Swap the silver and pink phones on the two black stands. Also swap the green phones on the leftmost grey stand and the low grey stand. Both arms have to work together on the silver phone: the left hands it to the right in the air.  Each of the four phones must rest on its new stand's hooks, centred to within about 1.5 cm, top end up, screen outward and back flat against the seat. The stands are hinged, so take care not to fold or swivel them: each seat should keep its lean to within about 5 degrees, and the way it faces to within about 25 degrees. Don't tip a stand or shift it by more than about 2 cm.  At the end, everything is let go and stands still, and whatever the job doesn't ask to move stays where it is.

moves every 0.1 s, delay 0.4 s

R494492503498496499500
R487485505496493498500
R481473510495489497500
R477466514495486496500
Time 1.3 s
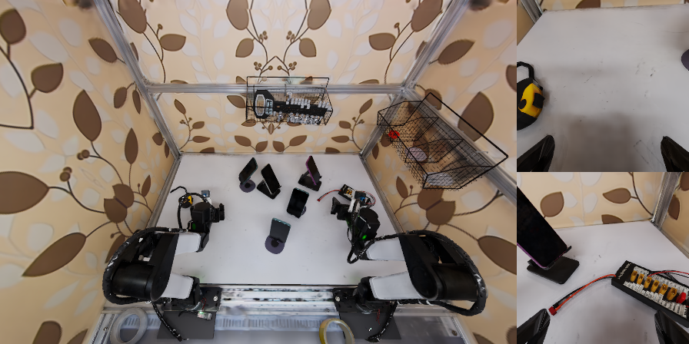C550 R597678356511527596599505487094 L441689357490553584599505509094

R471468514491483495500
R467474511487481494500
R462474510485479494500
R459472510484478493500
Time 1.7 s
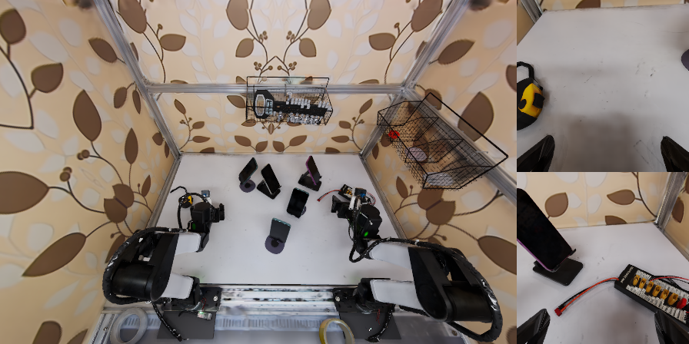C550 R594668359505529596600503494094 L441689357490553584599505509094

R451472510483475493500
R445473510482472492500
R435485511480470492500
R428495510478469491500
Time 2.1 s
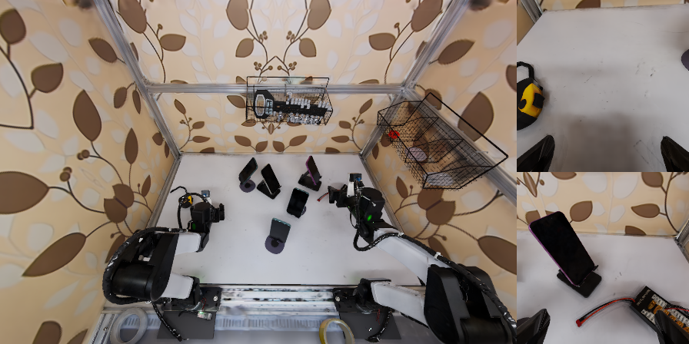C550 R585658365492537592600499509094 L441689357490553584599505509094

R422509508478469491500
R421515506480470492500
R423522504482472493500
R424524504484473493500
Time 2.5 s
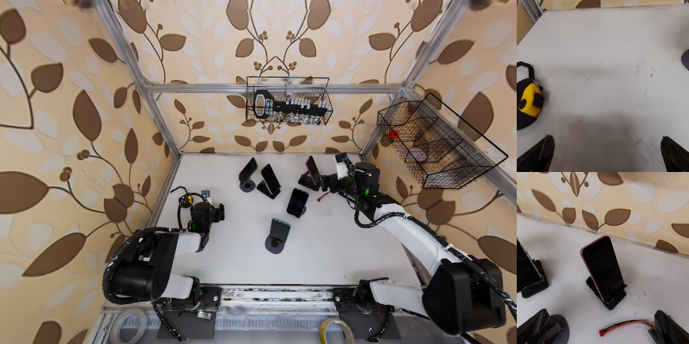C550 R567647372471550582593495536094 L441689357490553584599505509094

R429521504486476494500
R433517504488477495500
R449512500490481497500
R462509498492485498500
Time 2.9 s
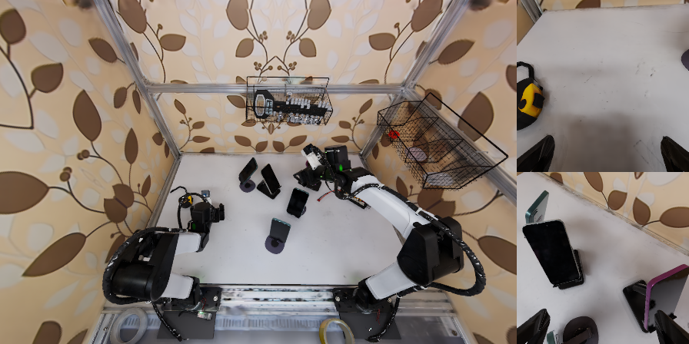C550 R542652378455566560579498561094 L441689357490553584599505509094

R479506493494490498500
R489502493496493499500
R493500492497495500500
R494498494498496501500
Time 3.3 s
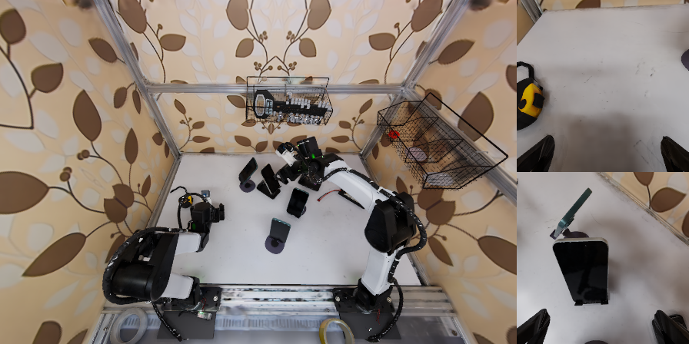C550 R524658382448573545566501575094 L441689357490553584599505509094

R494498495498496501500
R494497496499496501500
R494498497499497501500
R496500497
